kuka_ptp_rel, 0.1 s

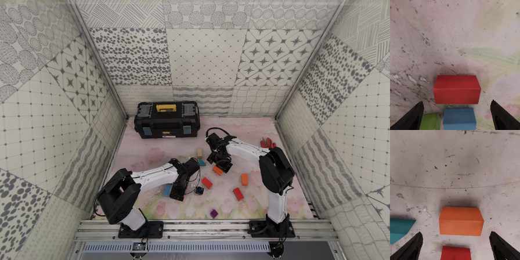R joints 37 114 83 -57 0 74, 300 -79 56, 2 2 -100, -62 -79 -3, 83. L joints -47 89 52 -53 -2 57, 165 129 53, 0 2 -100, -97 26 1, 82. Camera -117 61 903, 63 -1 -78, -1 -100 1

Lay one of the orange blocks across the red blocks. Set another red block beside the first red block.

R: PTP_REL {A1 -0.03, A2 0.00, A3 0.04, A4 -0.10, A5 -0.04, A6 0.00}
R: GRIP(82.1)
L: PTP_REL {A1 -0.02, A2 0.02, A3 -0.04, A4 0.07, A5 0.00, A6 -0.14}
L: GRIP(83.1)
